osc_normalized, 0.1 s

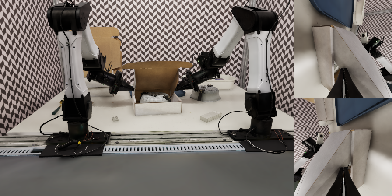R 319 -74 85, 5 89 -45, 1 -45 -89, 0. L 295 139 92, 22 -87 -44, 9 -43 90, 0. Camera -633 101 340, 95 -3 -30, -4 -100 0

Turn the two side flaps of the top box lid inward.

[-0.001, -0.059, 0.034, 0.002, 0.003, 0.012, 1.00, -0.012, 0.066, 0.033, 0.001, 0.001, -0.006, 1.00]
